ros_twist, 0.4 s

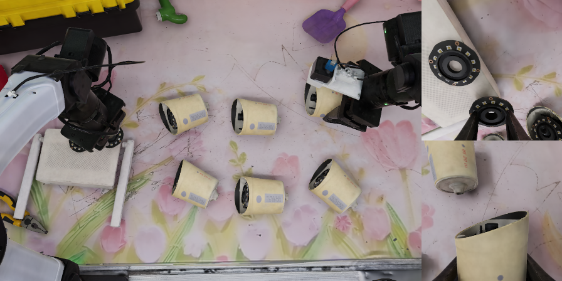R 350 -158 55, 15 55 -82, 97 -23 2, 63. L 284 255 64, 3 -4 -100, 86 -51 5, 33. Camera -5 2 861, 33 8 -94, 3 -100 -7

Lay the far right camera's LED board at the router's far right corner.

right_twist: {linear: {x: 0.000, y: -0.002, z: -0.007}, angular: {x: 0.00, y: 0.00, z: 0.00}}
right_gripper: {position: 0.022}
left_twist: {linear: {x: -0.001, y: 0.001, z: -0.010}, angular: {x: 0.03, y: 0.01, z: 0.01}}
left_gripper: {position: 0.000}
